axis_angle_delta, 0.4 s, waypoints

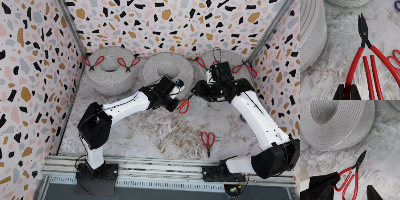R 323 -169 242, 46 34 -82, -17 -88 -45, 41. L 314 -74 159, 31 -57 -76, -72 -66 19, 9. Camera -147 48 931, 52 1 -85, 2 -100 0

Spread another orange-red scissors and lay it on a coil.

right position: -0.4 0.8 -1.6; rotation: 0.17 0.13 -0.98 4.4; gripper: 4.2
left position: 2.5 -0.3 3.0; rotation: -0.34 0.19 0.92 7.4; gripper: 0.0
